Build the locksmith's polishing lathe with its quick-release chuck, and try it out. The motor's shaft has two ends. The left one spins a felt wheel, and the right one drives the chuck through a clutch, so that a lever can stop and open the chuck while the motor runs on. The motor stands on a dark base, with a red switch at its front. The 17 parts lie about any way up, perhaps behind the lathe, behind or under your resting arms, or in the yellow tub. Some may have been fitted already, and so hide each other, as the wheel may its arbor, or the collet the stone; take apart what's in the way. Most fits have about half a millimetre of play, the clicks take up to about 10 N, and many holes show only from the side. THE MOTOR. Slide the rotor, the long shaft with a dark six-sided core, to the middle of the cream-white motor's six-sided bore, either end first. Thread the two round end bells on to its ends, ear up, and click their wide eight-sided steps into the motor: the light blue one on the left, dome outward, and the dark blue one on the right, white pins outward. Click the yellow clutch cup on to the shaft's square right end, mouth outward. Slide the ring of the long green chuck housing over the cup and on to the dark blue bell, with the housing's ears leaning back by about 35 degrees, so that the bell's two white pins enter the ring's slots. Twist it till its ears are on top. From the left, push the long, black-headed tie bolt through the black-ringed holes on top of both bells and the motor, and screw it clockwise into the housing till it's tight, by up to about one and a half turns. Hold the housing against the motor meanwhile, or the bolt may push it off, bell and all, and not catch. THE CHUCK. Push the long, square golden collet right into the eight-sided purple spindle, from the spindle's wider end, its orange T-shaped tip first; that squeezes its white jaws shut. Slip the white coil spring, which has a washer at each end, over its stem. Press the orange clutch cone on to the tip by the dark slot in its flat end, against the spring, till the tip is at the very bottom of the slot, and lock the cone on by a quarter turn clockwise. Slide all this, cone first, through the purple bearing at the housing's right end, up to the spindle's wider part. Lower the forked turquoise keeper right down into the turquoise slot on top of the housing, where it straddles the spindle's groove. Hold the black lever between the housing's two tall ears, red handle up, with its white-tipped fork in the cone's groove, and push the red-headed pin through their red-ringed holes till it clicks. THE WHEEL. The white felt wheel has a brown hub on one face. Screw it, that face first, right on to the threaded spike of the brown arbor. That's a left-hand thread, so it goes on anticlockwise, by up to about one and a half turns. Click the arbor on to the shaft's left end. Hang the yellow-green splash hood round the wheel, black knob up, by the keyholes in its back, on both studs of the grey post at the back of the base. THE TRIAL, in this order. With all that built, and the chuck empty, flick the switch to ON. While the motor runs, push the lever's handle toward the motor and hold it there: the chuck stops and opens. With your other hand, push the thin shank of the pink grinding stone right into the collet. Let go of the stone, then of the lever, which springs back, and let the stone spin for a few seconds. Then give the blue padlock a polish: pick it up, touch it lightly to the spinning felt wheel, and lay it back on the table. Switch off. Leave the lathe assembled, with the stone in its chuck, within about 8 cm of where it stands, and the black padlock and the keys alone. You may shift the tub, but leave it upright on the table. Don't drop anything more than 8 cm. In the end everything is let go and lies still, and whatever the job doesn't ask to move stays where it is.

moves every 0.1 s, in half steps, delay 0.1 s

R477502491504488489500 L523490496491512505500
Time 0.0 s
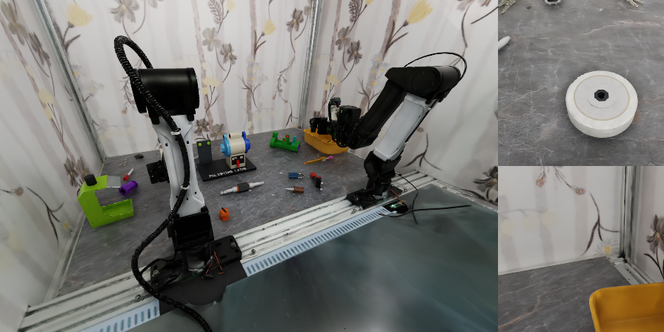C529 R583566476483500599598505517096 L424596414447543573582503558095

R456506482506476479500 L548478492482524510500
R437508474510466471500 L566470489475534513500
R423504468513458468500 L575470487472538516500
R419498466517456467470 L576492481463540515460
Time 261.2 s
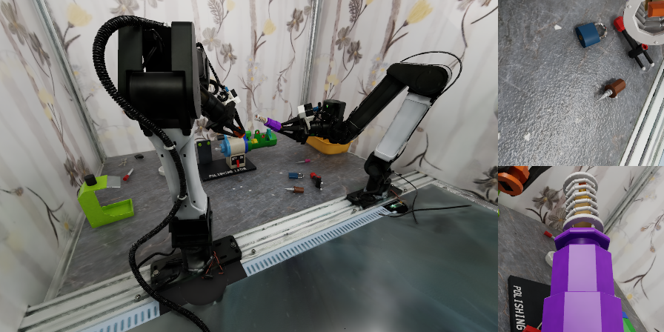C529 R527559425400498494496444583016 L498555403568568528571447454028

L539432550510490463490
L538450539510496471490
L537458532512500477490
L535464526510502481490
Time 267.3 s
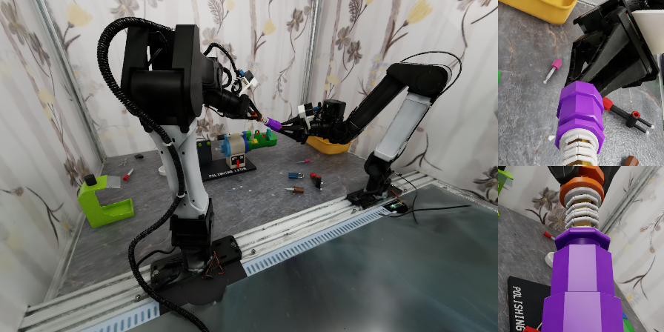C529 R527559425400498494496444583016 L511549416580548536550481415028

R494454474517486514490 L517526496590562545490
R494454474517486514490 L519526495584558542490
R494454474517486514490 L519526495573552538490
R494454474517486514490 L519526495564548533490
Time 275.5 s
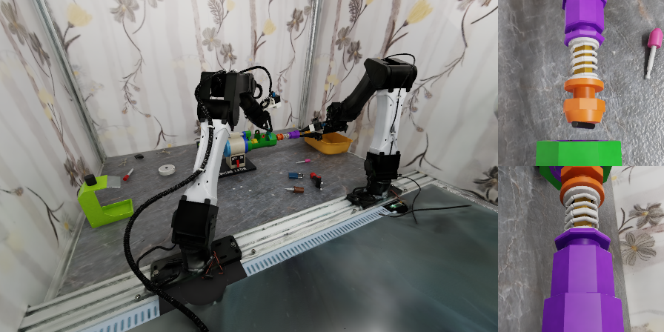C529 R558583474406532510478417551016 L525574458559576527539502408034

R491506505501498494490 L502514506
R492502506 L501510504
R492500506 L498510504
R492500506 L498510504
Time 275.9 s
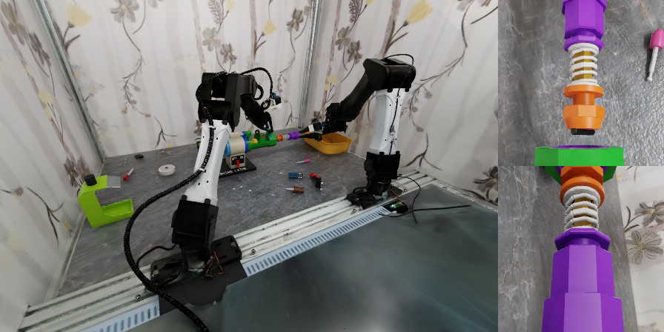C529 R558584474406533510477418552016 L526576458559576527540502408034

R494500505 L500508503
R497500503 L500504503
hold
hold
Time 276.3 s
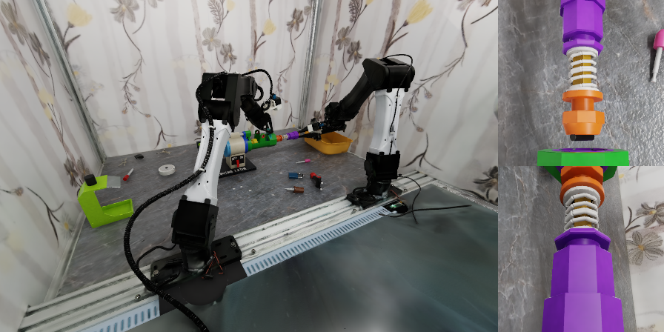C529 R558584475407534509475418551016 L526576459559576528540503408034

L497504497
L497504497
L497502497
L497502497498500501466
L497504497498500501466
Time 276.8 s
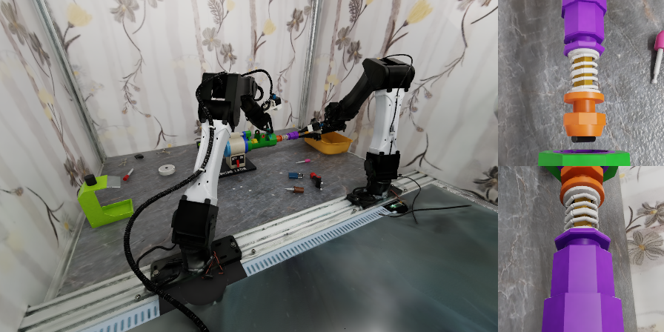C529 R557584475407534509475418551016 L526576459559575528540503408026

L497502497498500501483
L496502498498500504483
L496502498500500503483
L496502498
L496502498
L496502498
L496502498
L496502498
L496502498
L496502498
hold
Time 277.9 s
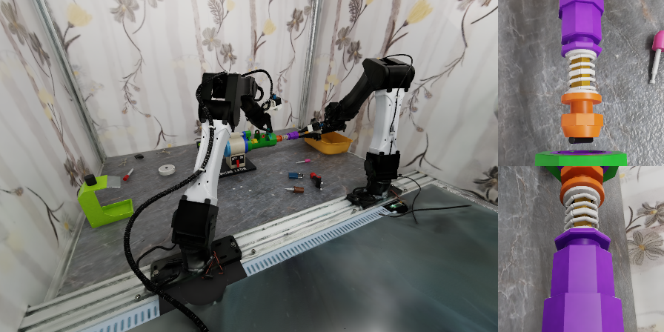C529 R557584475407534509475418551016 L526576459559575528539503408017

R497502500496500498490 L500496497
R495502497493500498490 L502492496499500498490
R493504495489500496490 L500484497
R492506491485502494490 L499474496
R491508492482502494490 L501466494
R491508492481502493490 L503460495
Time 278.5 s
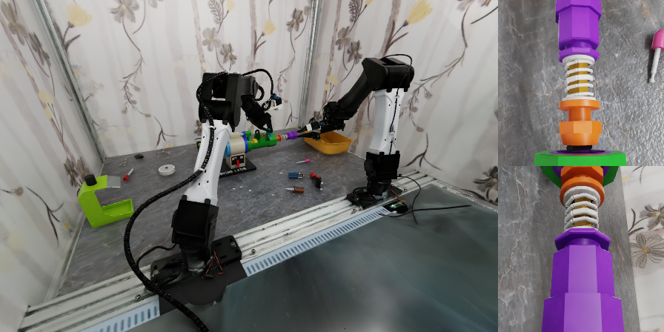C529 R556584475407536508474420553016 L526576459559576528539503408017

R495506494484502493490 L503464495
R495506494484502493490 L503466495
R494508492484504493490 L503468497
R492508491485502494490 L503470497
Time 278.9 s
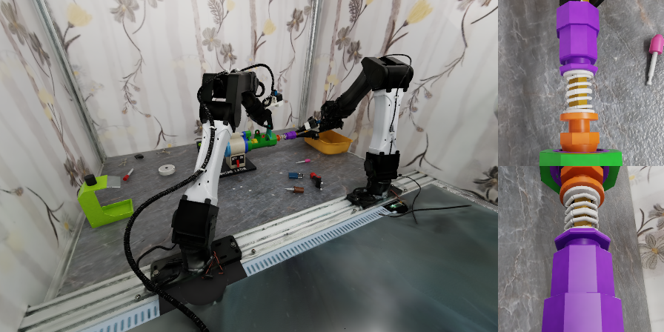C529 R554584474408538505472423558016 L526572459558577528540504408017

R489506491485502494490 L503472497
R489502493488502495490 L504474499
R493502495491502495490 L504478499
R497504497492502496490 L504480499
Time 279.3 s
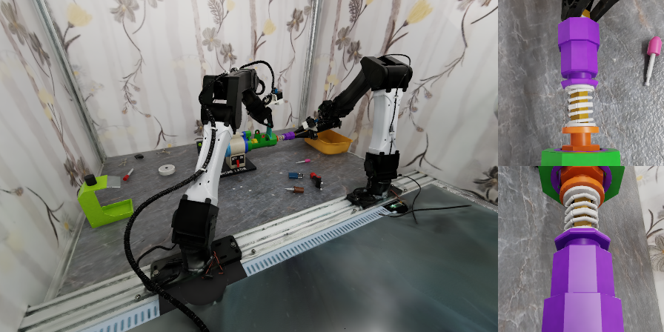C529 R552584473409540503470427561016 L526571459558577527540503408017

R502502499495502497490 L504482499503502495490
L504482499503502495490
L504482499503502495490
R502504499 L504480499503502495490
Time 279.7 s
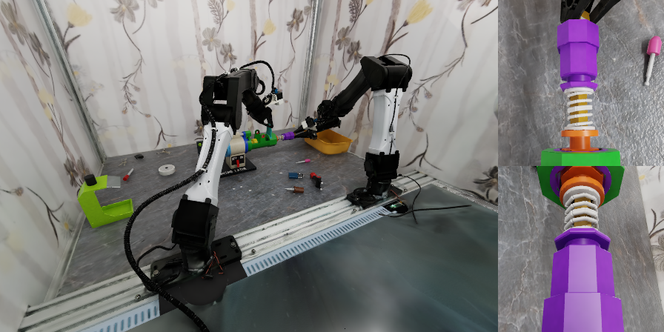C529 R552584473409541503469428562016 L526571459558577527540503408017

L504480499503502495490
L504480499503502495490
L504480499503502495490
L503480500
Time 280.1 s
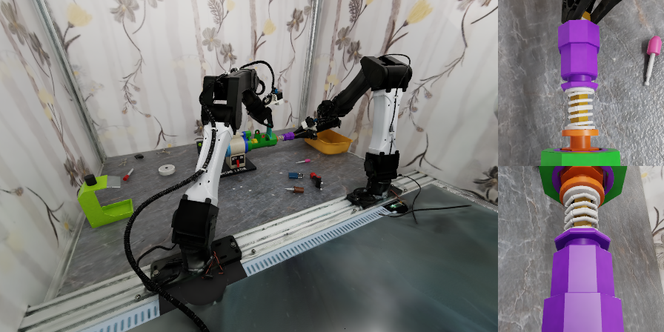C529 R552584473409542503469429563016 L526571459558577527540503408017

L503482500
L504482499
L504482499
L503484500
L504484499
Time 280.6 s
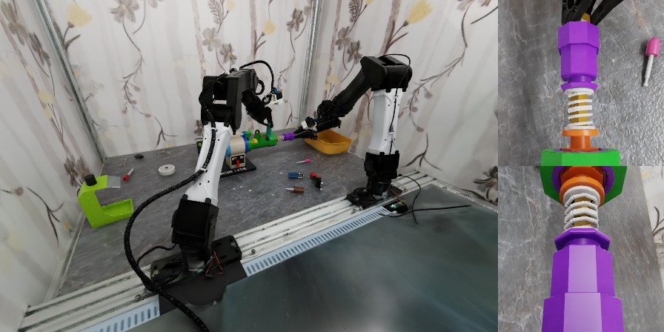C529 R552584473409542503469429563016 L526571459559576527539502408017

L504486499
L504488499
L504488499
L503490500
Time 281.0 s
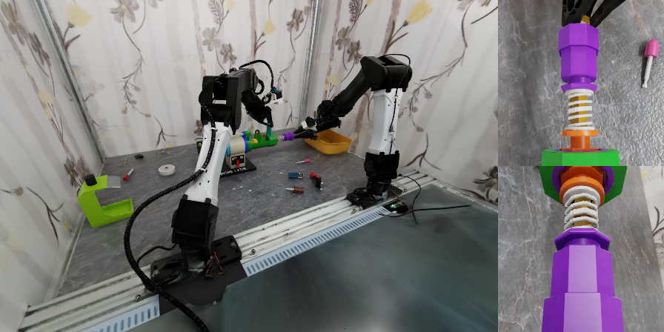C529 R552584473409542503469429563016 L526570459559576527539502408017

L503492500
hold
hold
hold
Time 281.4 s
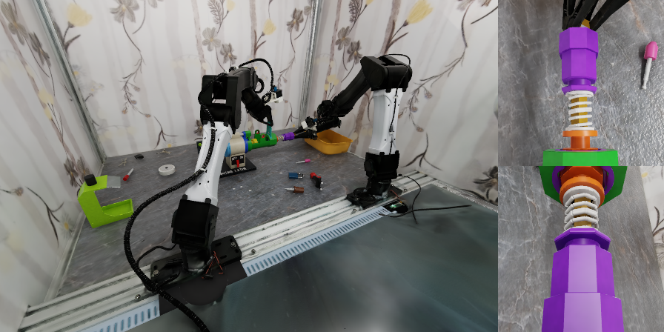C529 R552584473409542503469429563016 L526569458559576528539503408017

R497498500
R493498501500502500490
R487498500
R485498497
R487498497
R489498496
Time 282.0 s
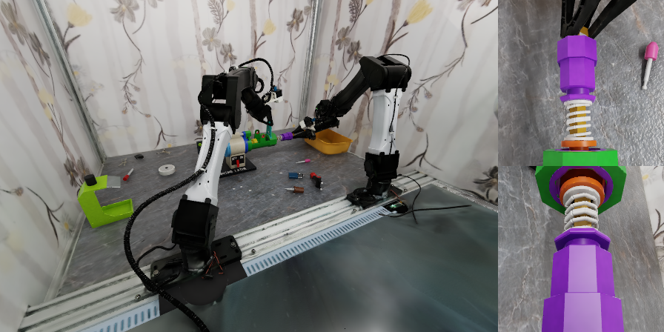C529 R549584472409542502469430564016 L526569459559576528539503408017

R488498495
R485498494506504501490
R500500500500500500490
R500500500
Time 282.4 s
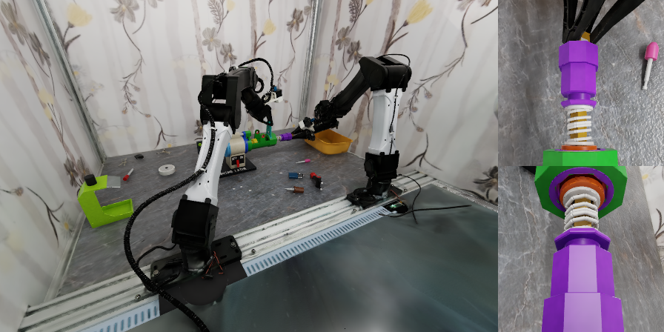C529 R549585472409541502470431566016 L526569459559576528539503408017

hold
hold
hold
R500498500506500501490
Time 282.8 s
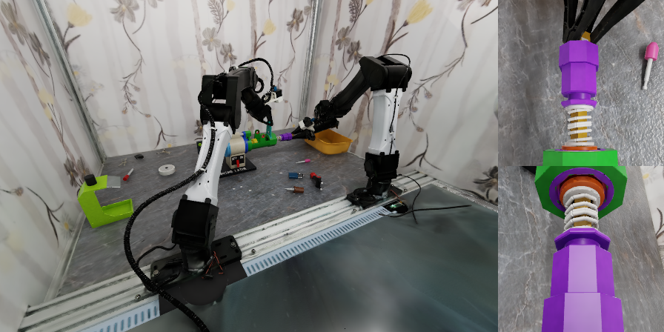C529 R549584472409542502470431566016 L526569459559576528539503408017

R502496499510500499490
R499496498510500499490
R496496498507500499490
R492496496507502499490
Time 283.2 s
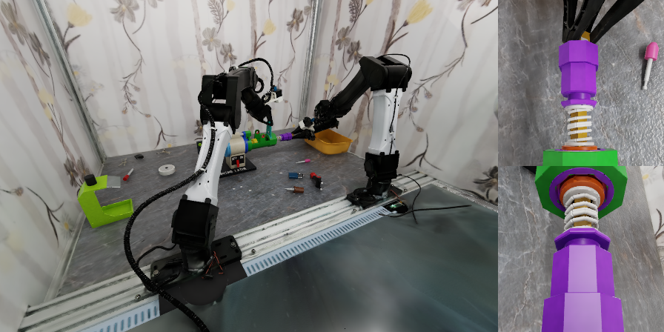C529 R549584472409542502470431565016 L526569459559576528539503408017

R486496496507502499490
R482496494507502499490
R488496495504504499490
R492496496504506499490
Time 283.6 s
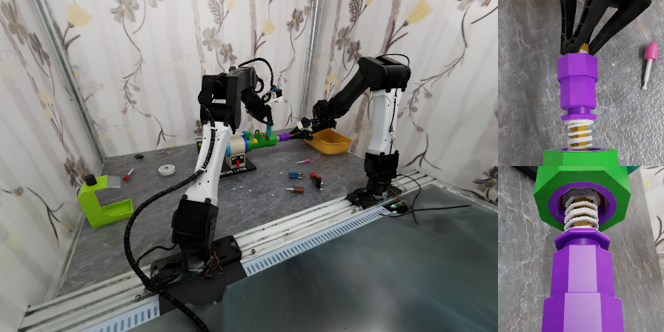C529 R546584471409541501469430564016 L526569459559575528539503408018

R493496495504506499490
R492494496504506499490
R493494498503506497490
R492494496503506497490
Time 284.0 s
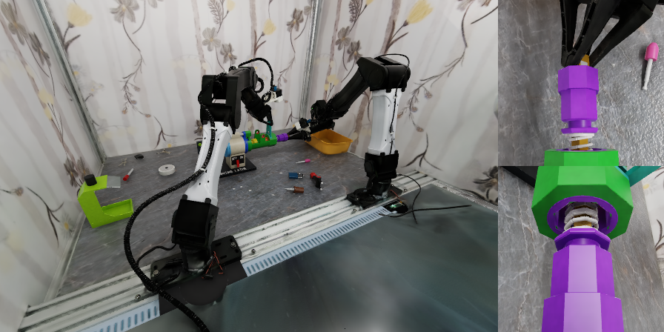C529 R543585470409541501469430564016 L526568459559575528540503408018

R491492495504506499490
R492492494504506499490
R492494494504506499490
R493492495504506499490
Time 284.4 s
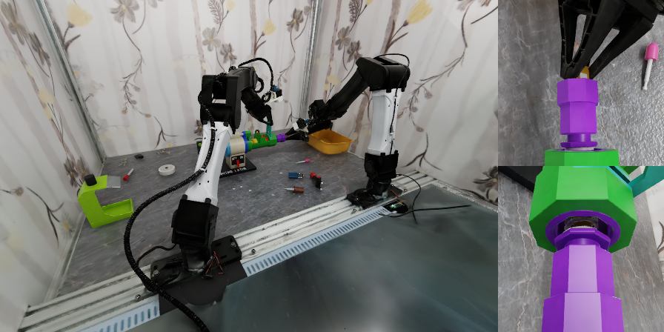C529 R542585469409541501469430564016 L526568459559575528539503408018

R491492495504504499490
R489492493504504499490
R485492492506504501490
R478492490506504501490
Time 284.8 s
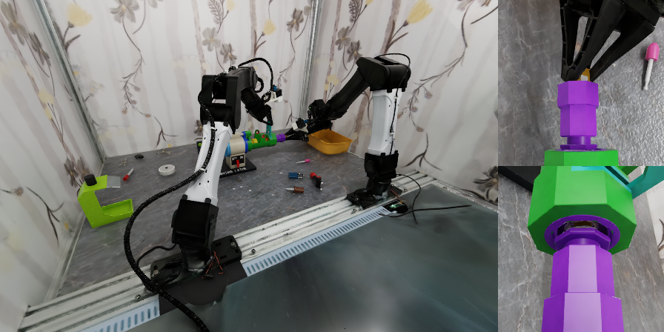C529 R541585468409542502470430565016 L526568459559575528540503408018

R500500500500500500490
R500500500
R500500500
hold
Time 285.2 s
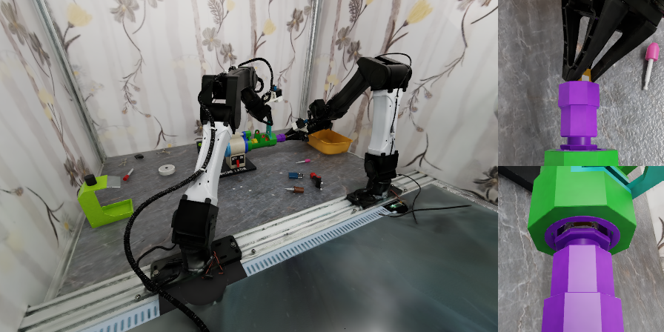C529 R541585468409542503470430565016 L526568459559575528540503408018

hold
hold
R502496499504500502490
R506494498508498501490
R504494499507500502490
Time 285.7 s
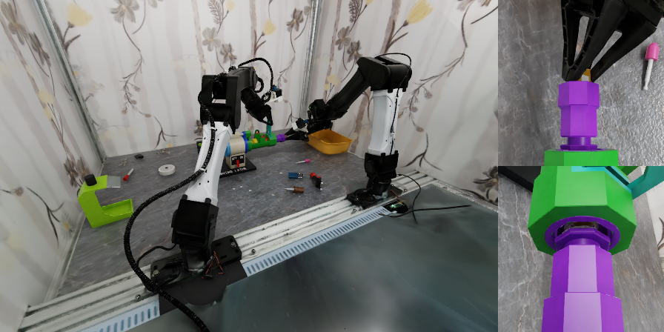C529 R541585468409542503469430565016 L526568459559575528540503408018

R504494499
R502494499
R500494497
R496494495
R493494495
R489494493
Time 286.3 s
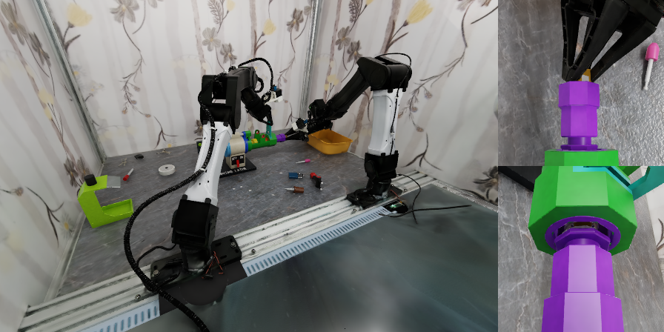C529 R541585468409542503469430564016 L526568459559575528540503408018

R485494492
R481494490
R500500500500500500490
hold
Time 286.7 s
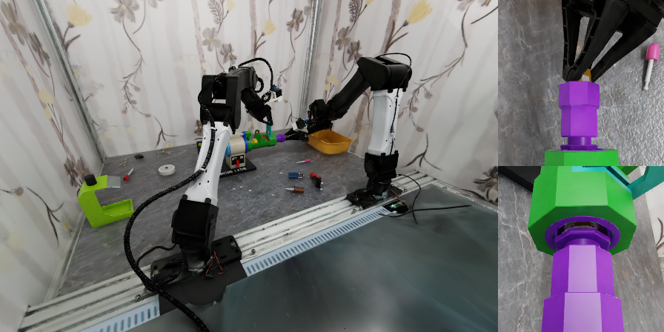C529 R541585468409542503470430565016 L526568459559575528540503408018

R502500499
hold
R506498501
R511496501503498500490
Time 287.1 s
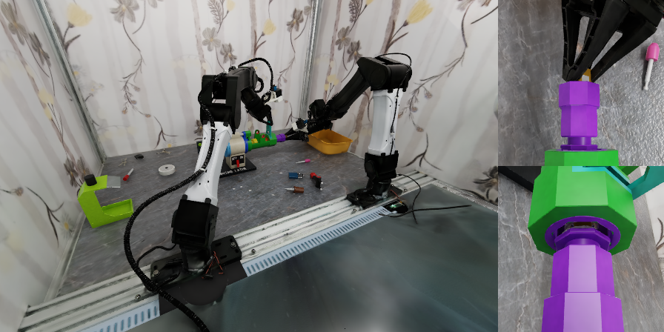C529 R541585468409542503470430564016 L526568459559575528540503408018

R514494501
R511494501
R507494499
R507496499
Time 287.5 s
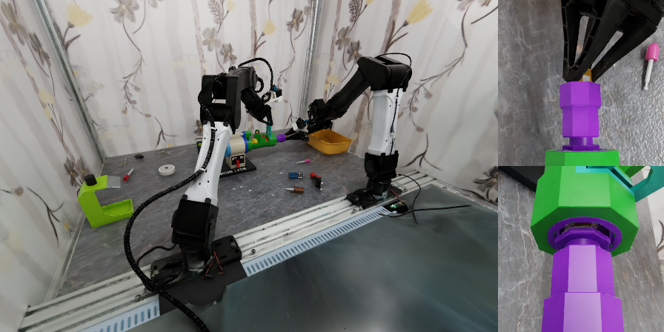C529 R541585468409542502468429563016 L526568459559575528540503408018

R507494499
R508496501
R508494501
R508494501
R507496499
R506494501
R503494500
